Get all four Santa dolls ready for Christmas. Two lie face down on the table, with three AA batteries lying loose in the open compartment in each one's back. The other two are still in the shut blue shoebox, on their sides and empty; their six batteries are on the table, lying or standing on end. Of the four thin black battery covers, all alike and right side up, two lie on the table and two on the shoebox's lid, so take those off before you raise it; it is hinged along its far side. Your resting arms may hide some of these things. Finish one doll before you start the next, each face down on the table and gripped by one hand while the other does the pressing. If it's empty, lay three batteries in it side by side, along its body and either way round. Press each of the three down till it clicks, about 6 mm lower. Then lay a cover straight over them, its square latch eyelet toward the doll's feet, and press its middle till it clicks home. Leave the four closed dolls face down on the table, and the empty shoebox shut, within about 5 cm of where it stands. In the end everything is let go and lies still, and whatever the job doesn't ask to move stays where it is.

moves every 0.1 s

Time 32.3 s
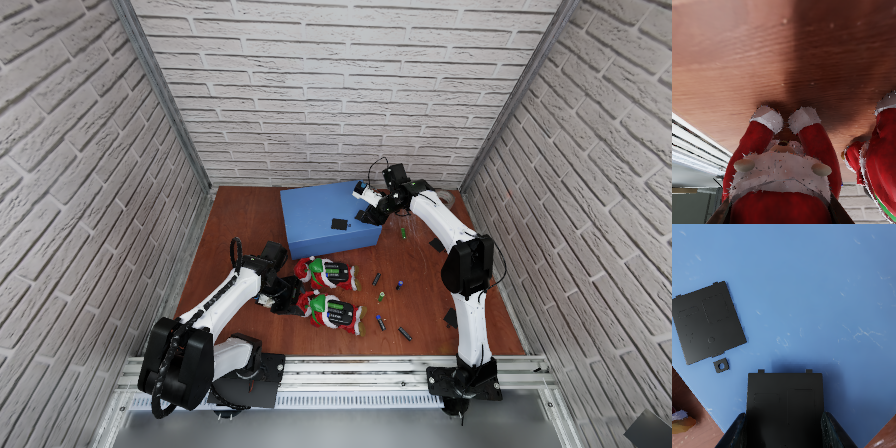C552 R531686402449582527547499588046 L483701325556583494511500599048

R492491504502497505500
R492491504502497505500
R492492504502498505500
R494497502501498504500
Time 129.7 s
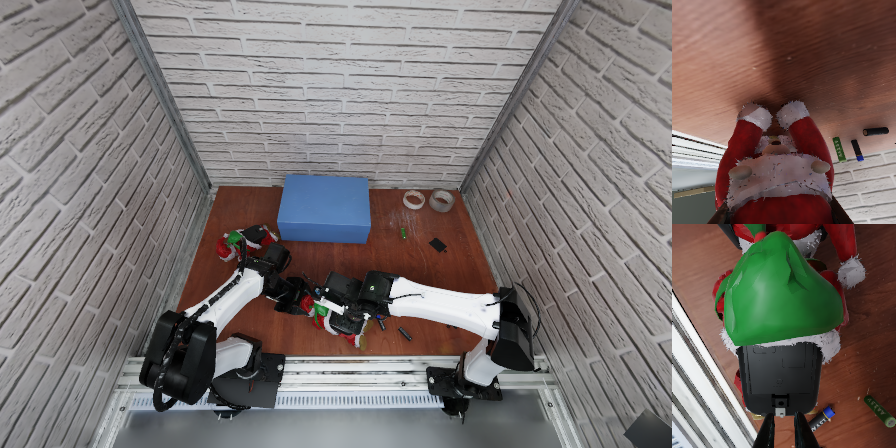C552 R514691315484598516537491592014 L488702325564577493529485595047

hold
R500485499 L496490502499493500490
R500471498500500501500 L493479504499486500490
R504466511502501504500 L490473505499482500490
R512471524504503506500 L489469507499480498490
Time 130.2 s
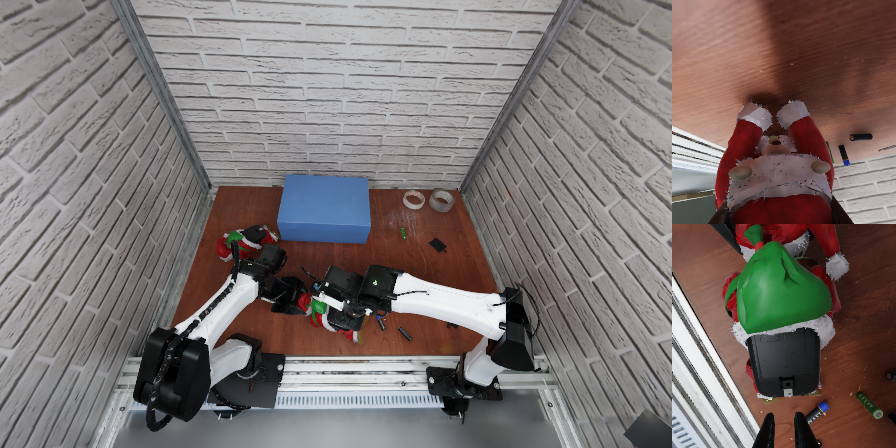C552 R513685316482597516538492592014 L484699326561579500518485597047

R516480525504503505500 L494471506498483496490
R519485532506503507486 L493473507499485495490
R517491533508501509486 L490473509500487494490
R518496538509501510500 L486473511501486494490
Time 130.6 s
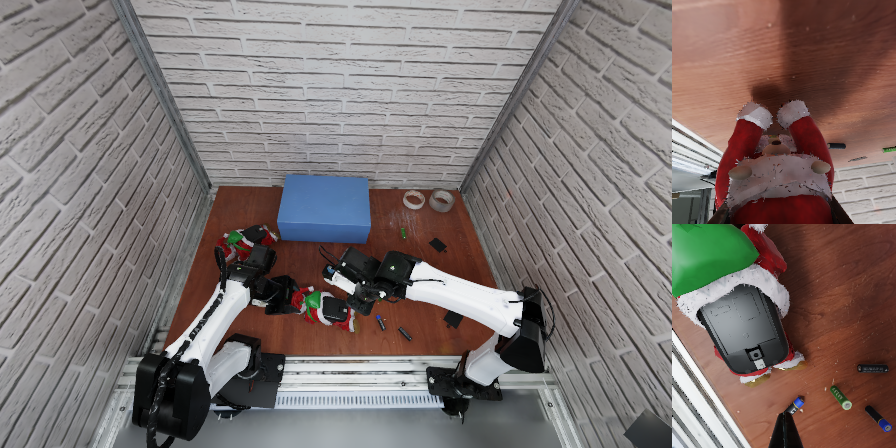C552 R520682326479595521544490589000 L479696326558581508501489599047

R511495533508501509500 L491474510502490493490
R507494534509500511500 L488477508503492493490
R506495536510500512500 L483480508503492493490
R510497540510500513500 L477480509504491493490
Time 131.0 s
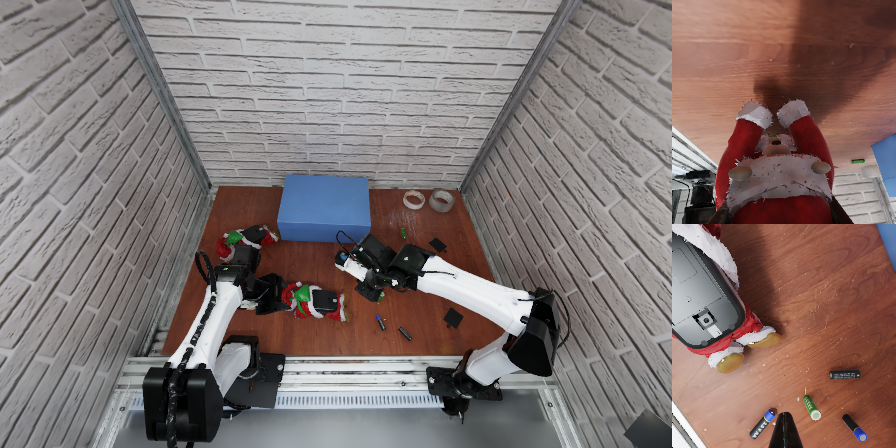C552 R525683337473592527549488587000 L470696328555582515485491599047

R507495535510500512500 L486479508506495493490
R505494535510500512500 L486479508507496493490
R505493536511499513500 L484479509507496492490
R508494542512500514500 L477480510506493492490
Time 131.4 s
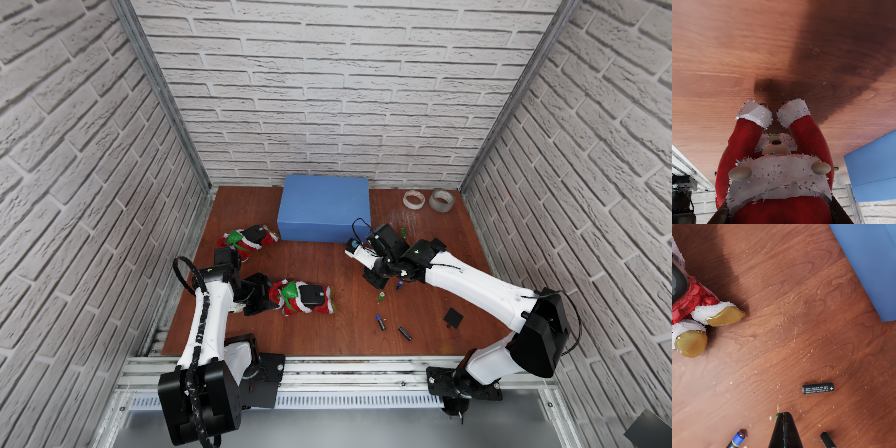C552 R530684348467588534553488584000 L460696329552583523474490596047

R507493536511500512500 L485480510507496492490
R505491536512500512500 L486480510507497492490
R504490537512499513500 L484481510507496492490
R507492542512500514500 L477481511507492493490
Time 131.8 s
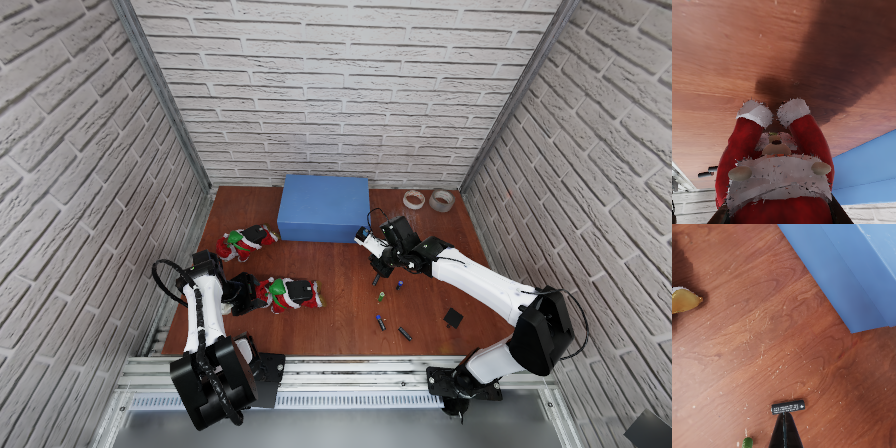C552 R534685359461582541558487581000 L451696330550582527464492593047

R507493536511500512500 L483481512508494493490
R505496536511500511500 L483481511508495494490
R505500537511499511500 L481482512507494494490
R508503542511500512500 L475483513507491494490
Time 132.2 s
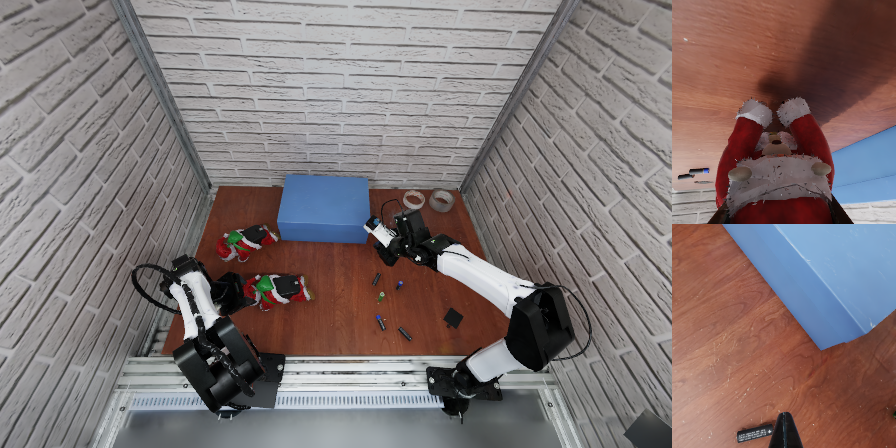C552 R539684371455574549562487577000 L442696331547582532455491589047

R507501536510500510500 L481483513507493494490
R506499536510500510500 L481484512508493495490
R505497538511500511500 L478484513508492495490
R508498543512500512500 L472485514507489496490
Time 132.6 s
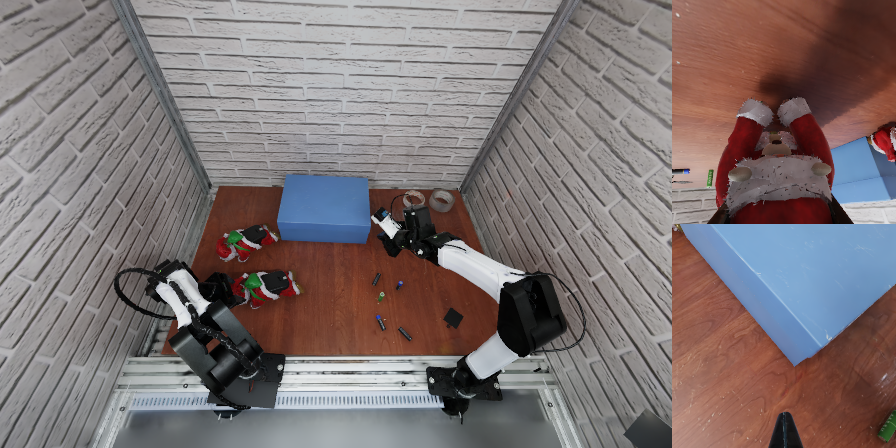C552 R543687382451567555566488574000 L434696332544582537446492584047

R507498536511500510500 L477484515507492496490
R505497537512500510500 L480487515508493497490
R502496539513500511500 L481490514508493497490
R503498543513501511500 L480492513508493497490
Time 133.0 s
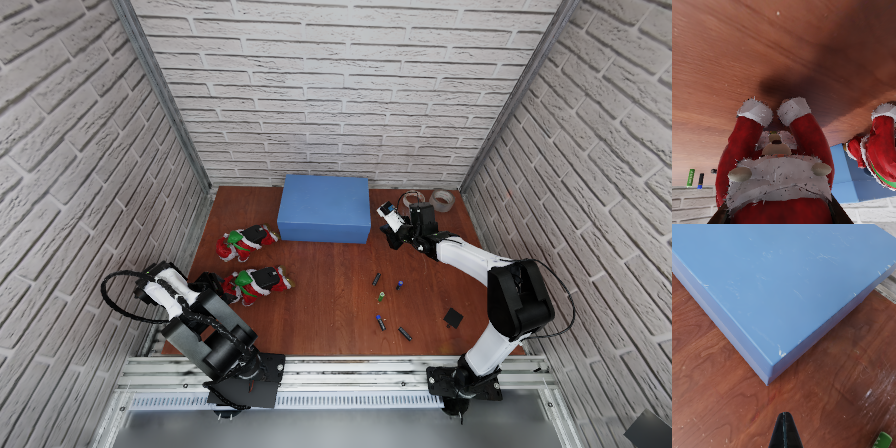C552 R546691392447560560569489572000 L428696333543581541439493579047

R503495536511501509500 L482491513507495499490
R498492532511501509500 L485494513507496500490
R493488528511500508500 L487496512507497501490
R492492527510500507500 L489499511507497500490
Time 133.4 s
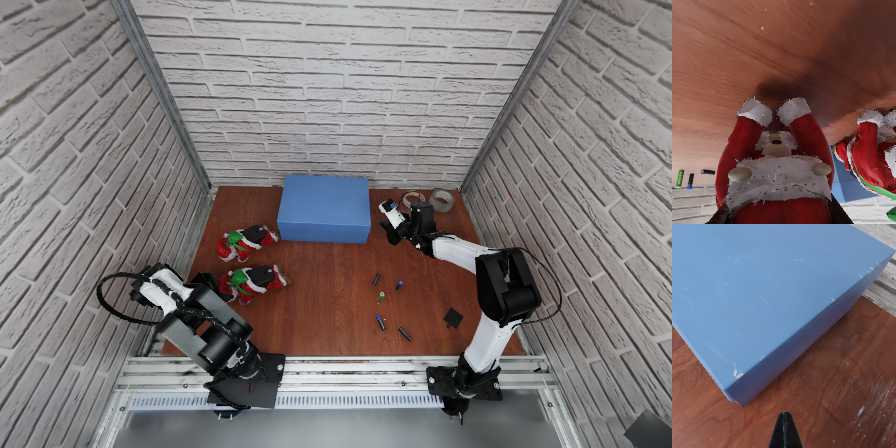C552 R547694400446555563571489570000 L425697335541580544436491576047

R494495524509500506500 L490501510506497500490
R496494519508500505500 L493500508505498500490
R496492515507500505500 L494502507504498500490
R495490512506500504500 L495503506504498500490
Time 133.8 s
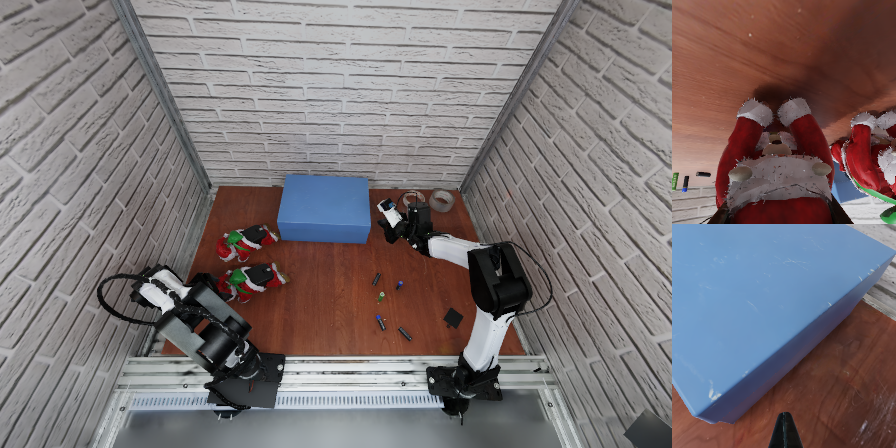C552 R546696404445552565571489569000 L424699336541579546435490576047

R494492511506499504500 L495506506503498499490
R494494510505499503500 L495507505503499499490
R493496509505499503500 L495508504
R493496508505499503500 L495507503
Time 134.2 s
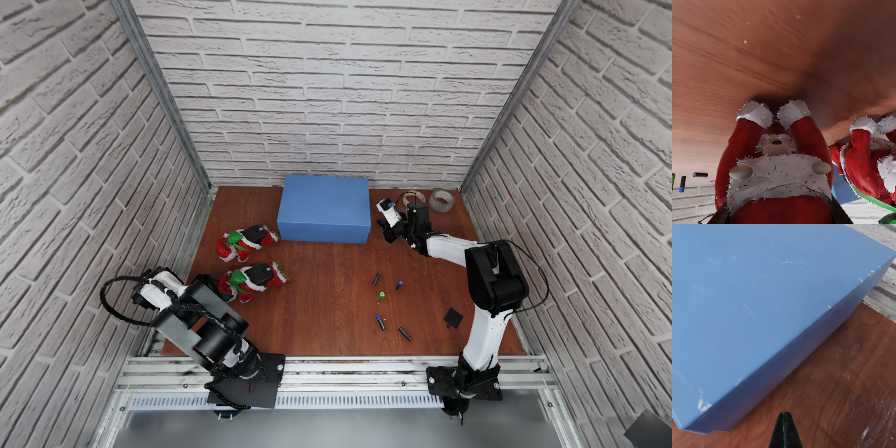C552 R545698405444552565571490569000 L423701336541578547435489575047

R494493507505499503500 L496505503
R496491507505500503500 L496504503
R496490506505500503500 L496503503
R496491506505500502500 L497502502
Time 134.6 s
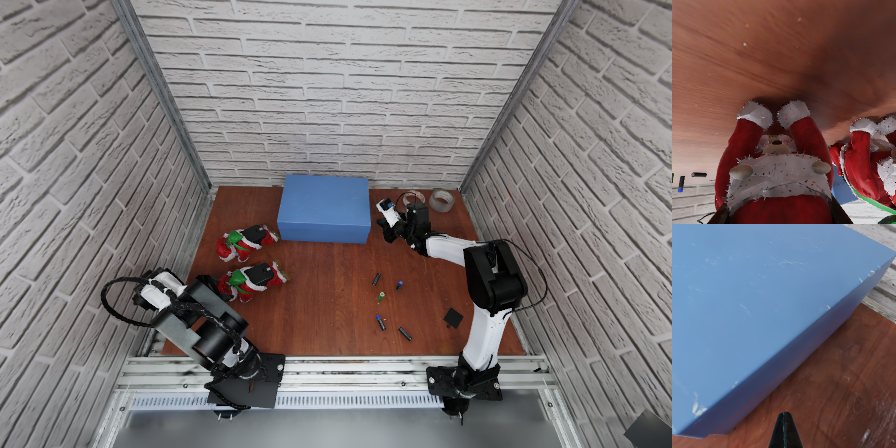C552 R545698406444551566572489569000 L423701336541578548434490575047

R497491506504499502500 L497502502
R498493505503500502500 L497502502
R498495503 L497501502
R498497501 L497501502
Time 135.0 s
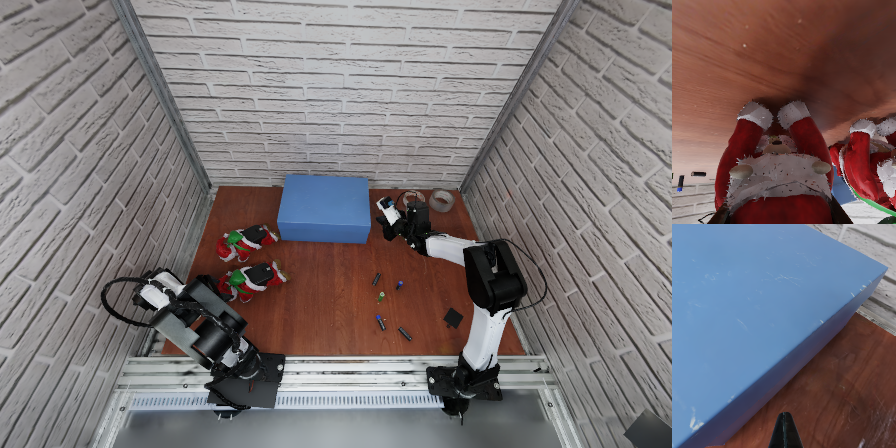C552 R545696407443548567572488569000 L423702336542577548434490574047

L497501502
L498500502
L498500502
L498500501
L498500501
L498500501
L498500501
L498500501
L498500501
L498500501
L498500501500500502536
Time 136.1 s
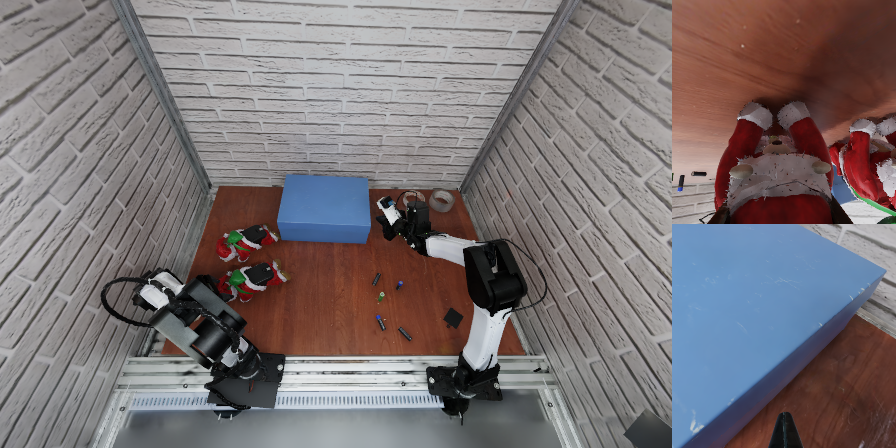C552 R544695407443547567572489569000 L423702337541577548434489575052

L498500501500500502536
L500500500499499500523
L507498496498499496500
L509498495497499495500
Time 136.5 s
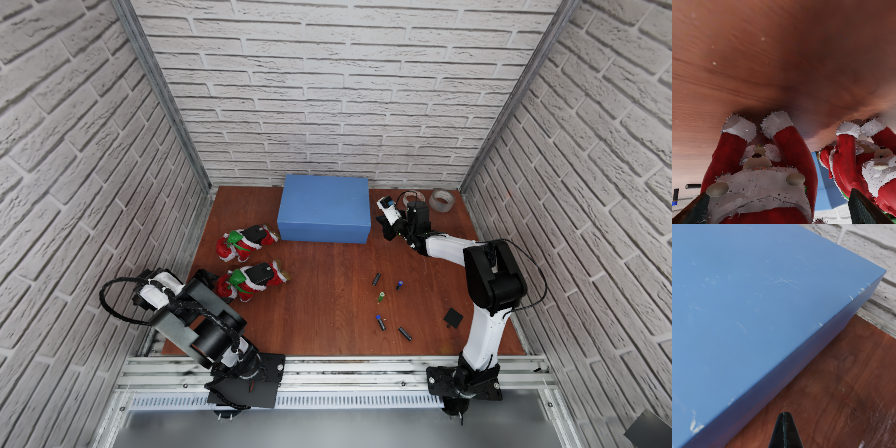C552 R544695407443547567572489569000 L420702338537578550435484574081

L509498495497499495500
L508498496498499495500
L501488490498499497500
L493477486
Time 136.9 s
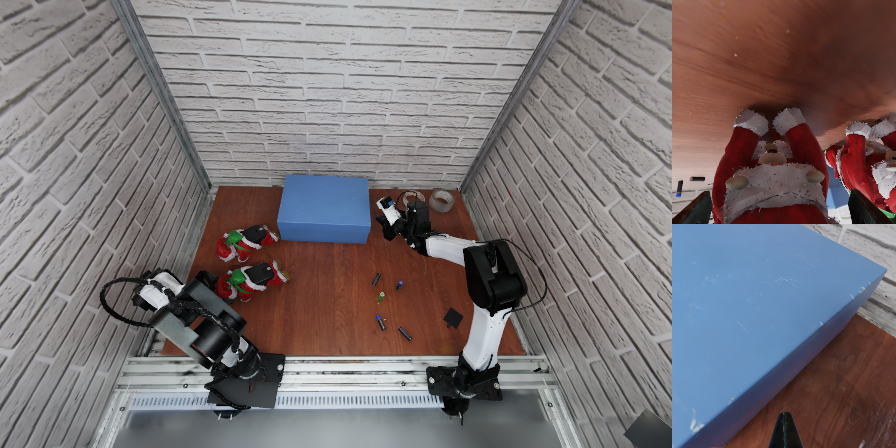C552 R545695407443547567572489569000 L422701336540578548434489574081

L491459488503505502500
L492446493506511507500
L503444505508518509500
L511447513509522510500
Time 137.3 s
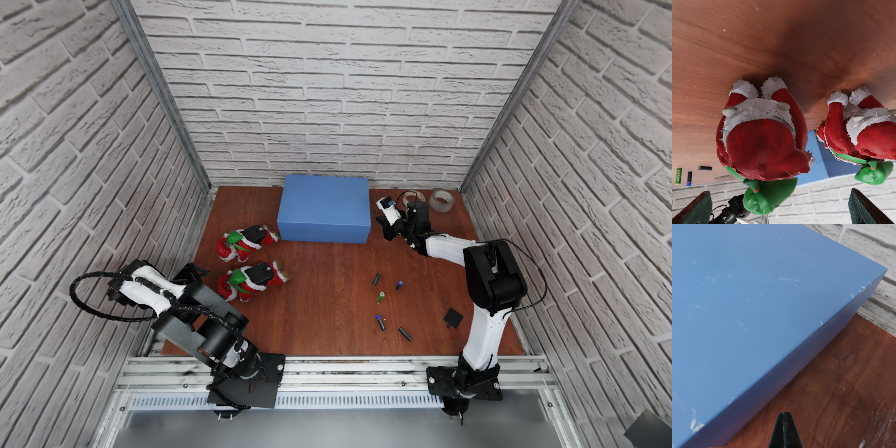C552 R545696407443547567572489569000 L418687336539578549441480578081

L514456523510523510460
L514462529511523509460
L512470534512522509460
L511476539513522508460
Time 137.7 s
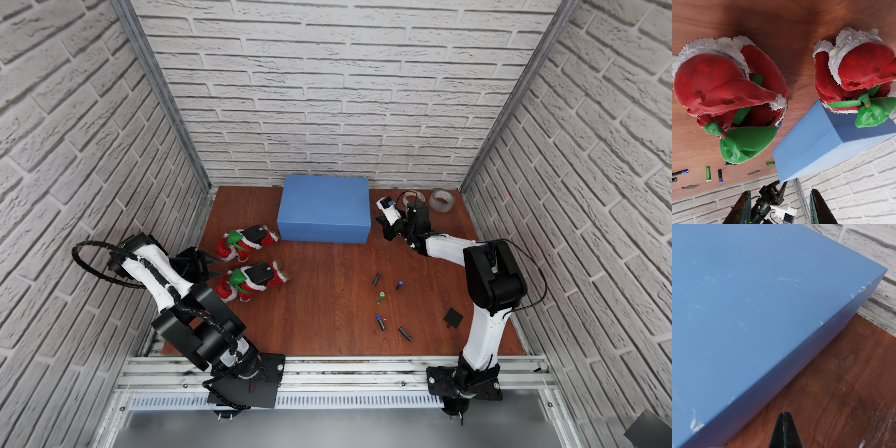C552 R545696407443547567572489569000 L422676344543578545465469588022

L513484542514522508467
L513488545516522508490
L513490547518522509500
L512491550519522510500
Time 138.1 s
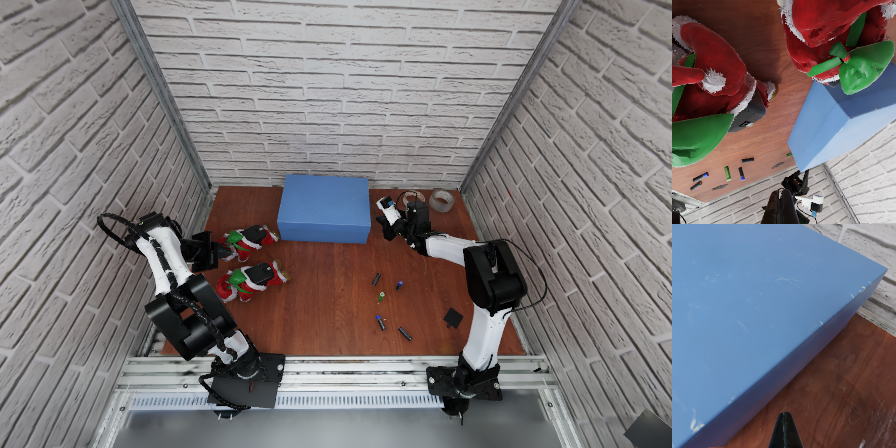C552 R545696407443547567572489569000 L429674355549577541488459591000

L512492552520522510500
L512492553520522510500
L513492553521522510500
L513492553521522510500
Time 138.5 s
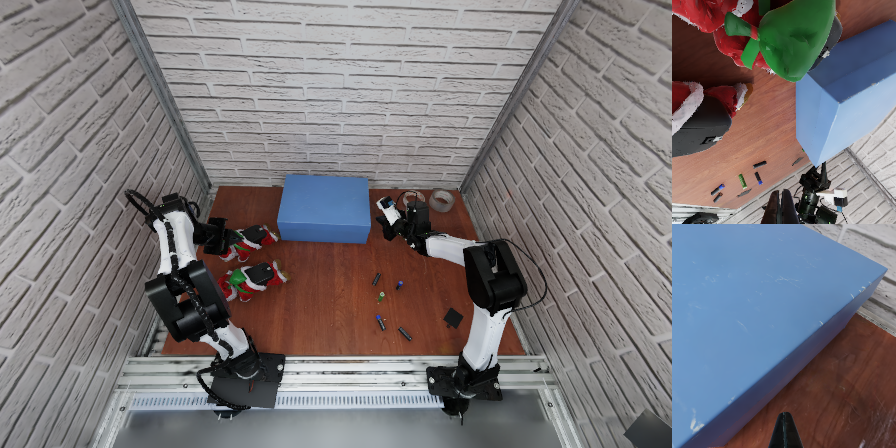C552 R545696407443547567572489569000 L434675368552576538511449585000

L514492553521523510500
L514493553521523510500
L513495553521523510500
L513497552521523510500
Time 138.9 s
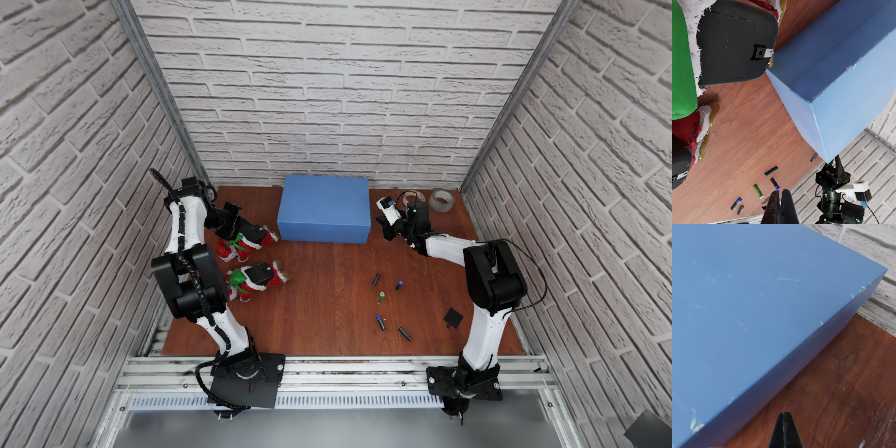C552 R545696407443547567572489569000 L440675381555575536534441573000

L511502551521524509500
L509505551522524510500
L508510549522524509500
L508513549522524509500
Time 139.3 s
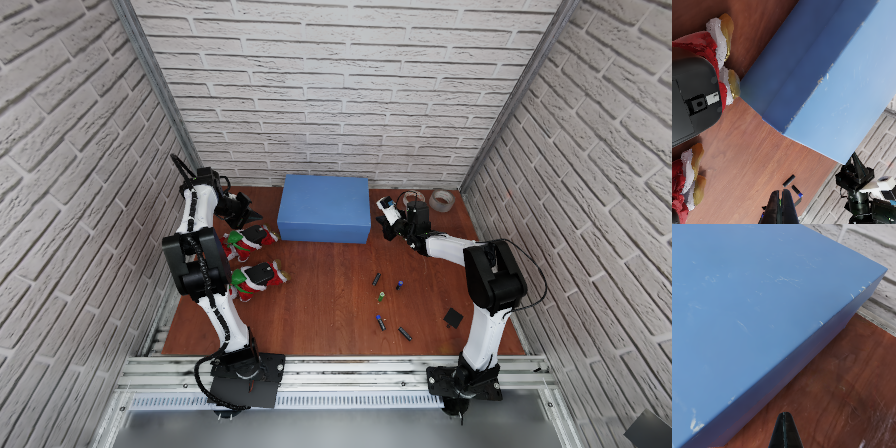C552 R545696407443547567572489569000 L443680393557575533553436556000

L508516547522524509500
L507517543521522508500
L505512535518518506500
L505511529516514505500
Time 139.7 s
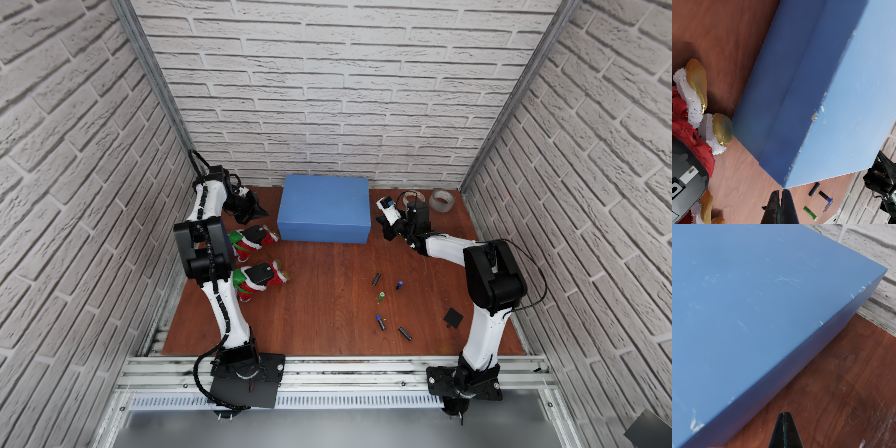C552 R545696407443547567572489569000 L445688402559575529565434538000

L505509525514511504500
L505509522513509503500
L505509520511507502500
L503508519510506502500
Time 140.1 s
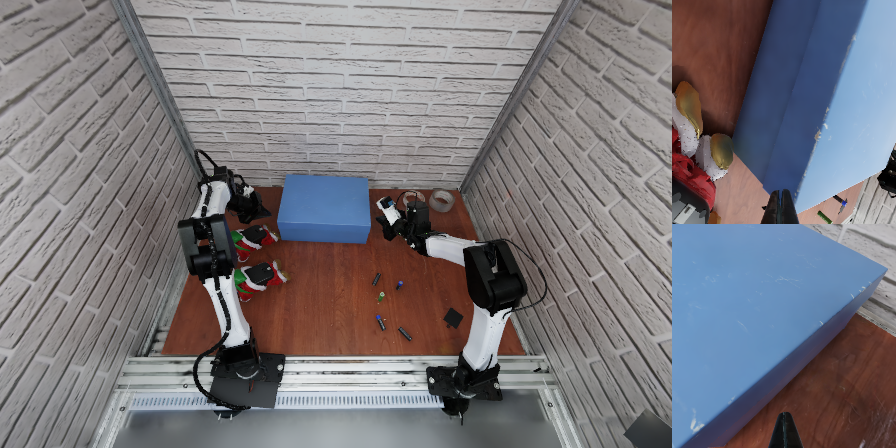C552 R544696407443547567572489569000 L447691405559575529569434530000

L503505517509505501500
L503506515508504501500
L504507515507503501500
L504507514507503500500
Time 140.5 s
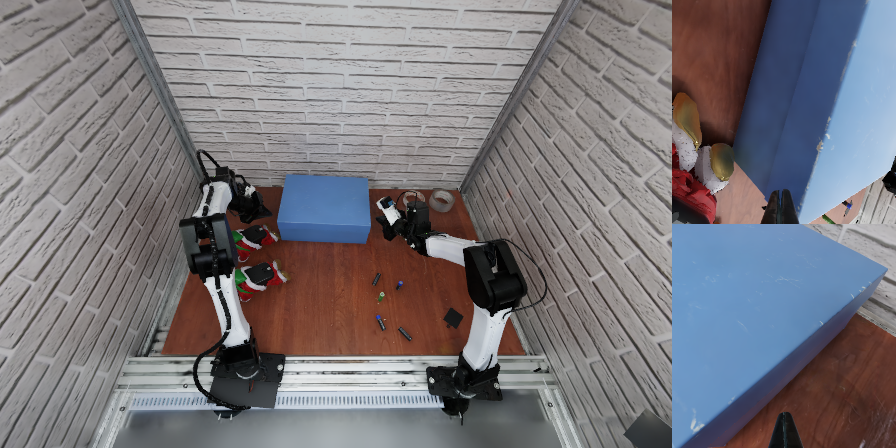C552 R544696407443547567572489569000 L447692407559575530570434527000

L505511513506502500500
L504511511505502500500
L503508511505502500500
L502504511505502500500
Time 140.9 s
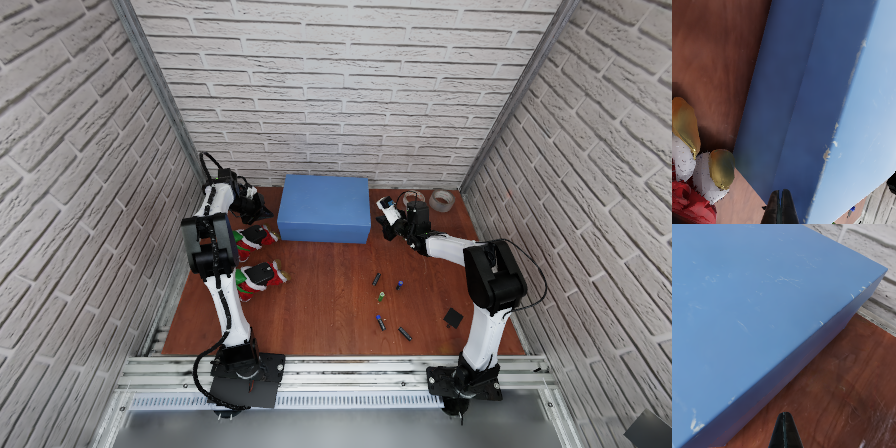C552 R544696407443547567572489569000 L448694407559575530570434526000

L502503511505501500500
L502502510505501500500
L502502510505501500500
L502503508504501500500
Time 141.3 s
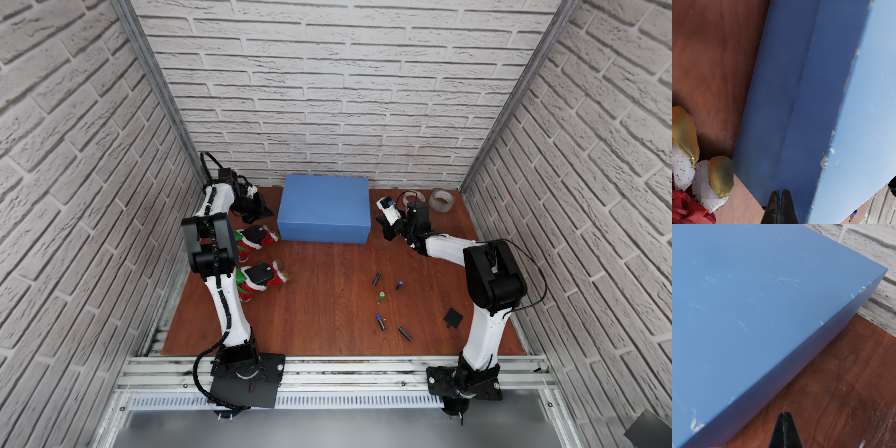C552 R544696407443547567572489569000 L448695409559574532571434524000

L501503505
L501501503
hold
L501498500
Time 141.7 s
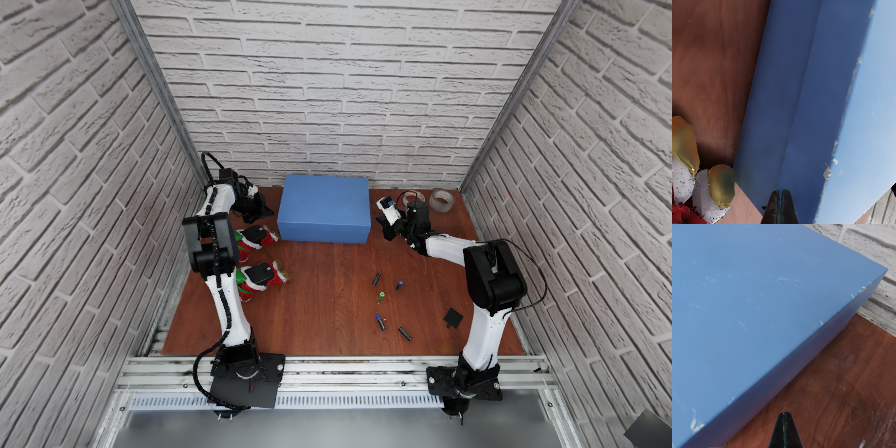C552 R544696407443547567572489569000 L448696410559574533571433523000

L501498500
hold
hold
R495500501 L505499499
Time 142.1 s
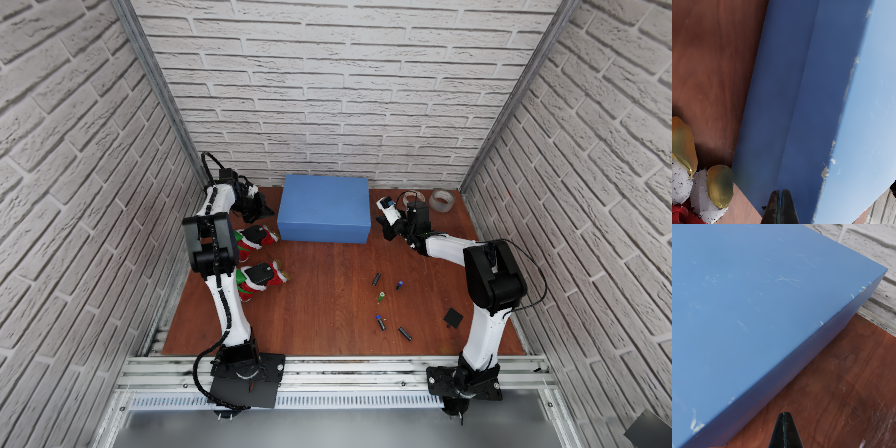C552 R544696407443547567572489569000 L448695410559574533571433523000

R490500502501499500500 L510499499
R487500502 L514499499
R487501502 L514497499
R489498501501500500500 L512493499501499499500
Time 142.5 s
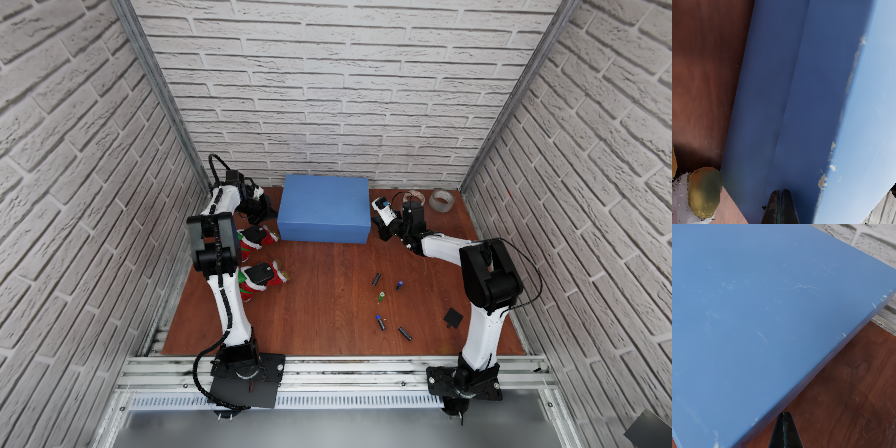C552 R540696407441547566570489571000 L452698409560574531571433522000

R489496500501500501500 L511489499501499498500
R487494498501498502500 L514486498501500497500
R482492496501496503500 L518484497501502496500
R481492495501495503500 L522484493501502496500
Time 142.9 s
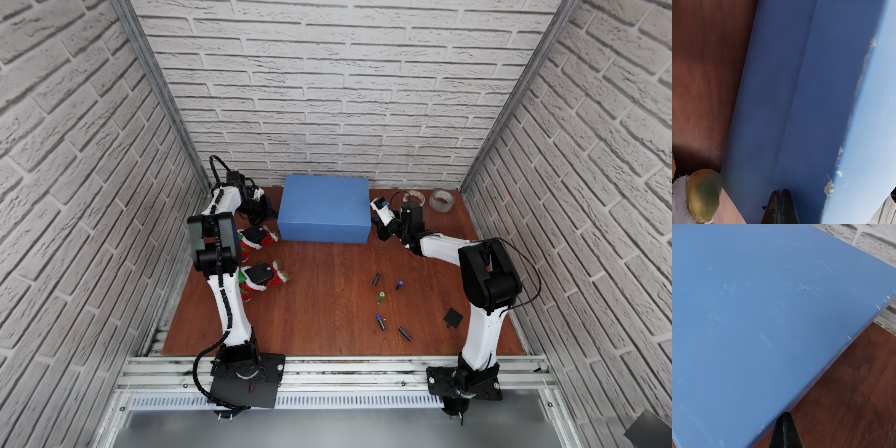C552 R539696407442548566570489570000 L453698409560574531570433524000

R479492493501494503500 L525485489500503495500
R482492494502493503500 L526485484499502495500
R485493494502492503500 L527485480498502495500
R487493493502491503500 L529485476498501495500
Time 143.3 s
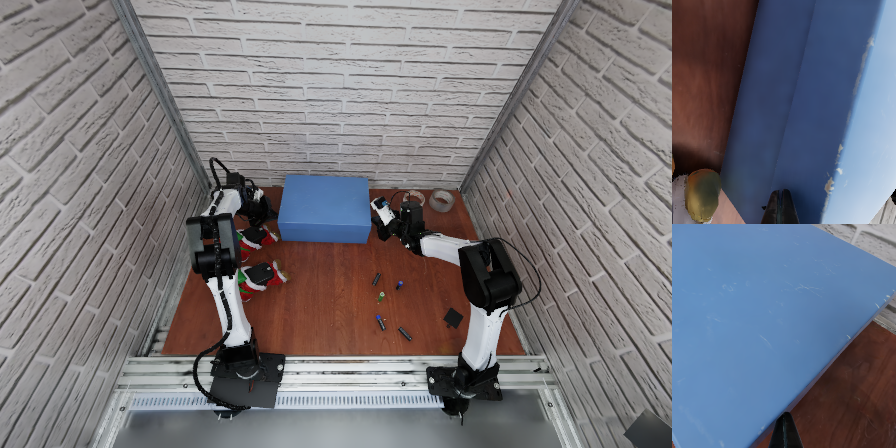C552 R540696407442548566571489570000 L453699408560573534570432524000

R488493492501489503500 L530485473497500494500
R487493491501486503500 L530485472497499495500
R486493489501484503500 L529485473498498495500
R484493487501482504500 L528484473499497495500
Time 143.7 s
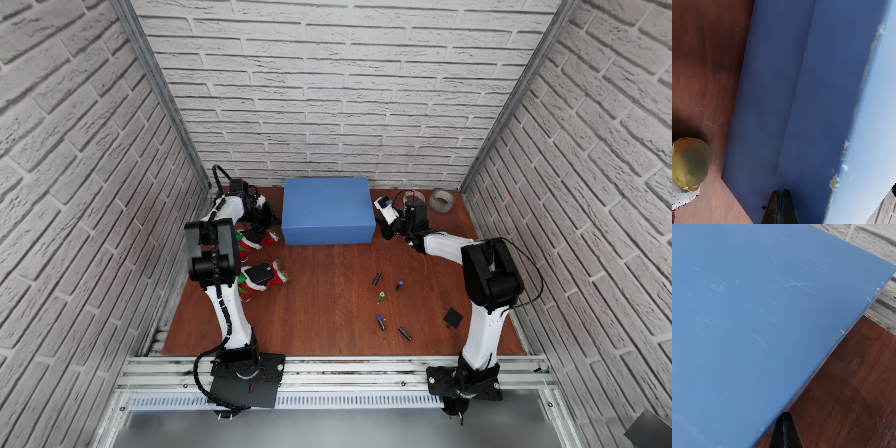C552 R543696408442549565570488571000 L457699401559573534568432528000

R483494485501481504500 L526484473500496495500
R482494484501480504500 L525483475501495496500
R482494484501480504500 L525483477501495496500
R482495483500480504500 L524483479502495496500
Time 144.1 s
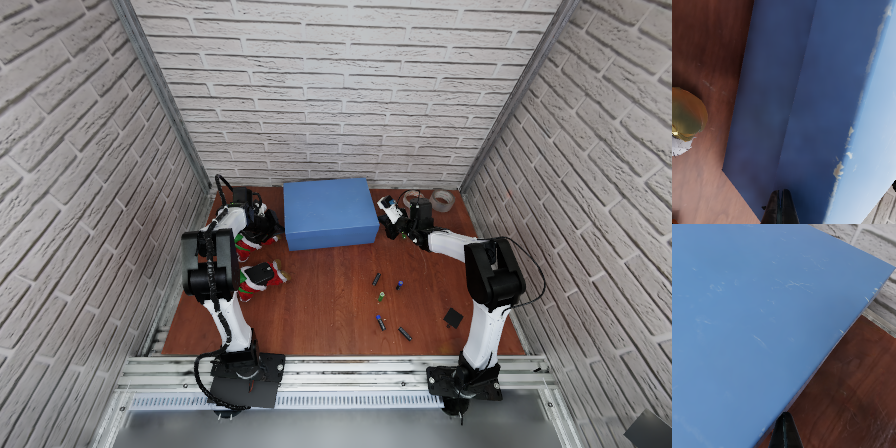C552 R546696408438549561565488575000 L460699393556574537566433534000

R481495482500480505500 L523483481502495496500
R481496482500480505500 L522483483503496496500
R480496481499481505500 L520483485503496496500
R479496481499482505500 L519483488503497496500
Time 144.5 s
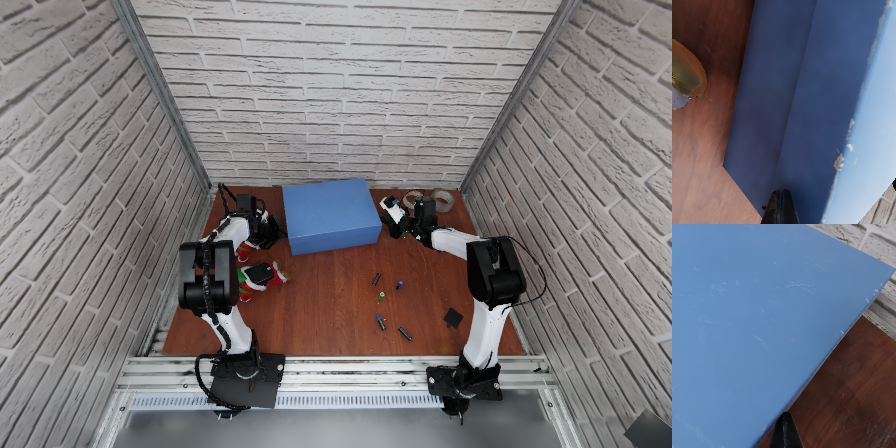C552 R547696408434548557559487579000 L463699387554574540564433538000

R479496481499483505500 L518483490503498496500
R478496481499484505500 L516484493504499496500
R478497481498485505500 L516484495504500496500
R479497482498486505500 L513485497504501497500
